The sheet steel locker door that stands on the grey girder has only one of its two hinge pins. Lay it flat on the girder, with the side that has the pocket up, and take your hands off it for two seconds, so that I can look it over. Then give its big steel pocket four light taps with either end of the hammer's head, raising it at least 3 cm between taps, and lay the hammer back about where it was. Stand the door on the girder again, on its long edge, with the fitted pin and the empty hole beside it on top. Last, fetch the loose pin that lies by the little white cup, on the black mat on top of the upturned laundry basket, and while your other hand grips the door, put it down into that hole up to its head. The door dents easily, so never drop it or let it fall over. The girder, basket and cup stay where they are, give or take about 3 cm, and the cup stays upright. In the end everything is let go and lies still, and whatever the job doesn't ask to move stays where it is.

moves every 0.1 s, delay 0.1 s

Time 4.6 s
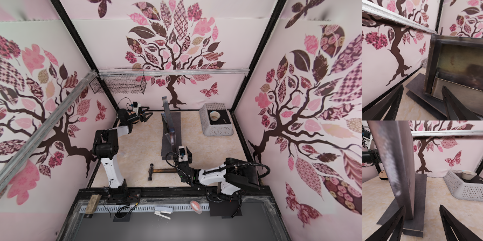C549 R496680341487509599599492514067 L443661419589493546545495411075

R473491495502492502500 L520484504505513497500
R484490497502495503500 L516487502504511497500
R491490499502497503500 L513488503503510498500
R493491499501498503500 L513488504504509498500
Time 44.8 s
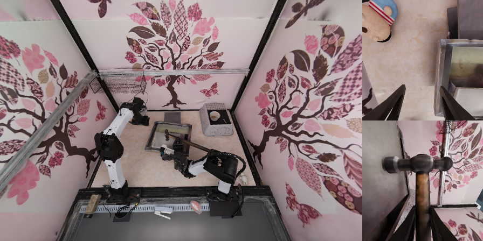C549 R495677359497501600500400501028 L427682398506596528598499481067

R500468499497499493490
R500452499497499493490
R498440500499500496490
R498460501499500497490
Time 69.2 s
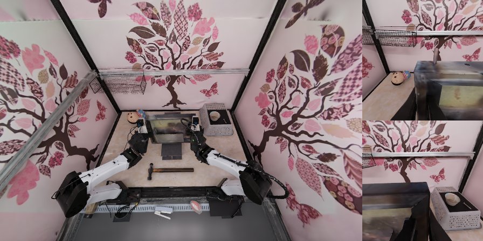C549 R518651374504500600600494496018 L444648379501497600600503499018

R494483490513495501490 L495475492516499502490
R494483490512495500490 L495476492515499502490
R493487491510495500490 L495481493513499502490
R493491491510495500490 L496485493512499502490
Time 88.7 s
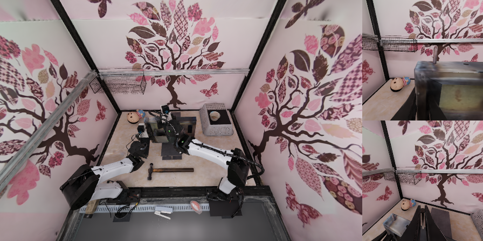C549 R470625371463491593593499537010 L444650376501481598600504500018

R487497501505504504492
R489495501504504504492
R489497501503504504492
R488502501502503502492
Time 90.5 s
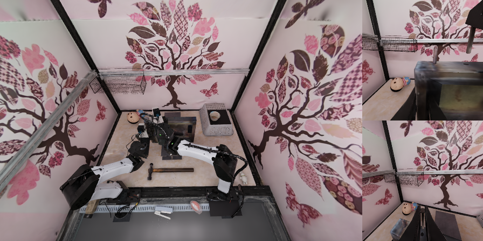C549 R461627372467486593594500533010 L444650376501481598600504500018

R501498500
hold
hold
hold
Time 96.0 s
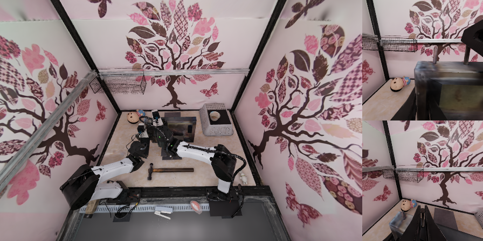C549 R460633371467489594594497533010 L444650376501481598600504500018

R499507500
R499508500499499498492
R499510500499499497492
R498511500498499497492
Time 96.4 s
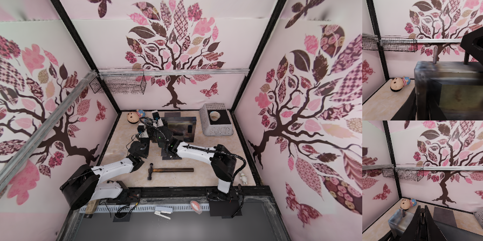C549 R460634371467490594594496533010 L444650376501481598600504500018

R498509500
R498511500499500497492
R498514500498499496492
R498515500498499496492
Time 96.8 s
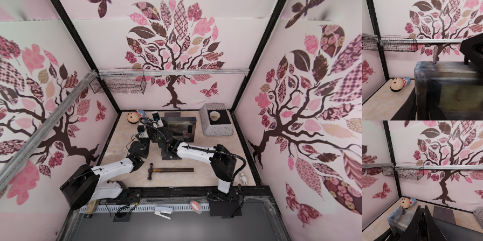C549 R460635371467490594594495533010 L444650376501481598600504500018

R498515500498499496492
R498515500498500495492
R500500500500500500492
hold
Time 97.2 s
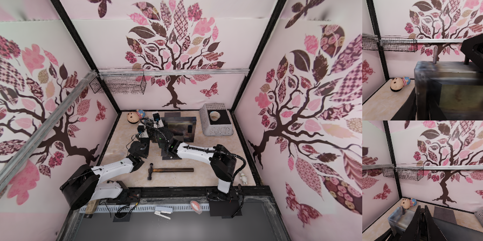C549 R460635371467489594594497533010 L444650376501481598600504500018

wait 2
R499501500500500500518
R499501500500500500518
R500501500500500500514
R500502501
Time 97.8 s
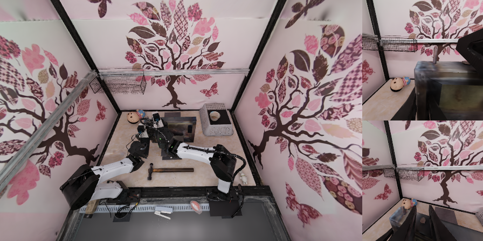C549 R460635371466488593594497534026 L444650376501481598600504500018

R500502501
R500502501
R501500498
R502499495
R506495488
R510491481
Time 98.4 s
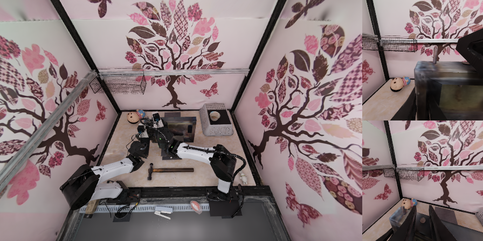C549 R460635371466489593594497534026 L444650376501481598600504500018

R521488474
R530482472
R533481475
R529482479
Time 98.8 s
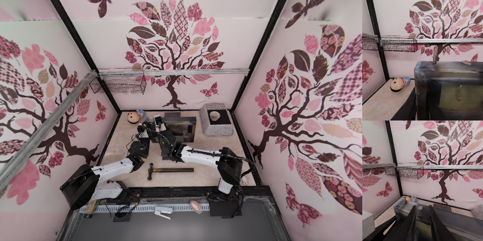C549 R464635365466490593594496534026 L444650376501481598600504500018

R523489483
R518494486
R515496488
R512494489
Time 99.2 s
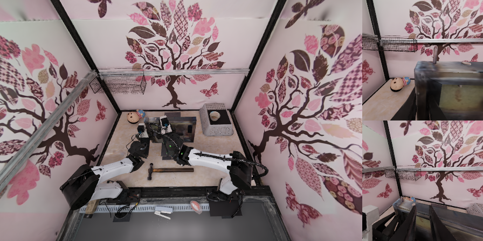C549 R472631359467489594594498533026 L444650376501481598600504500018

R511494490
R510494490
R511495490
R511494490
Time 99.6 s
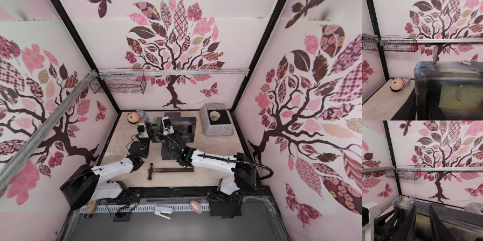C549 R475630357467489594594497533026 L444650376501481598600504500018

R509494492
R506494494
R504496495
R503497495
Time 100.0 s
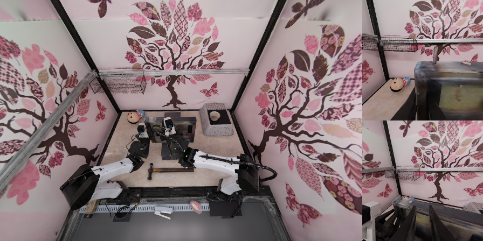C549 R477630356467489594594498533026 L444650376501481598600504500018

R503497495
R503496495
R503496497
R502497498
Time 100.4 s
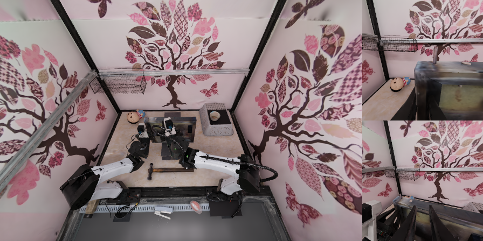C549 R477629355467489594594497533026 L444650376501481598600504500018

hold
hold
hold
hold
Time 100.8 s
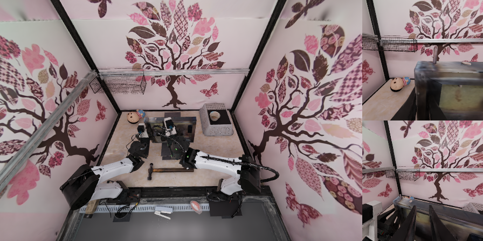C549 R478629355467489594594497533026 L444650376501481598600504500018

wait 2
L500495499500500500540
L500490499500500500540
L500487498501500498535
L499476497506501493506
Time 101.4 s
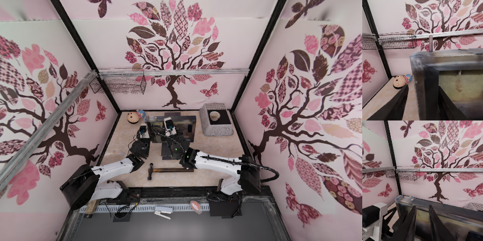C549 R478629355466489594594497533026 L444655377502488599599512500057

L499470497509501490500
L499467497510501489500
L499466497511501488500
L499466496511501488500
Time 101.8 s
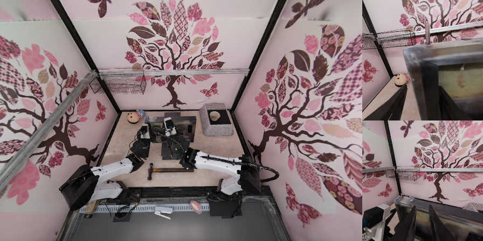C549 R478629355466489594594497533026 L444656377502491600599516500061

L500467497511501488500
L500470498510501489500
L500478499507501491500
L499487499505501494500
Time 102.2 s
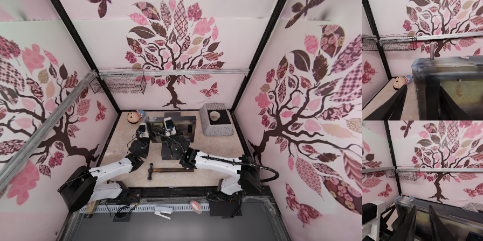C549 R478629355466489594594497533026 L444650376501485599600509500061

L499494499502500497500
hold
hold
hold
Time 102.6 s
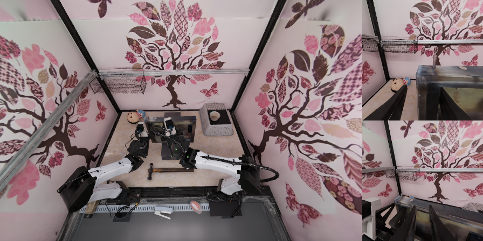C549 R478629355466489594594497533026 L444648376501481598600504500061

L500502490
L501502480
L500503473
L498511474497499504500
L497516480496498505500
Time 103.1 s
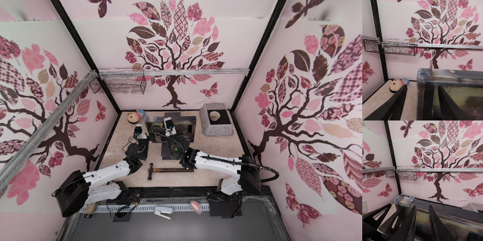C549 R478629355466489594594497533026 L444643370501478597600499498061

L498520484495498507500
L498521488494498508500
L498519490495498508500
L498518491495498507500
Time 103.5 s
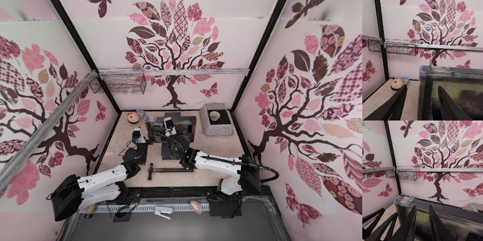C549 R478629355466489594594497533026 L444643364501477597600498498061

L500519492495498508500
L500519492495498508500
L500518493495498508500
L499517495495498507500
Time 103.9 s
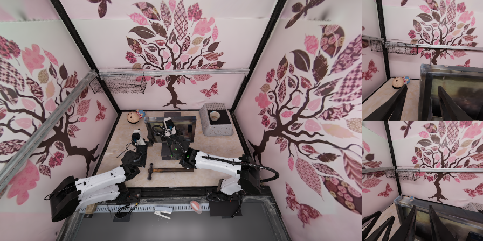C549 R478629355466489594594497533026 L444643361501478597600498499061

L499517498496499507500
L500518500495499508500
L501519501495499508500
L501517501496499508500
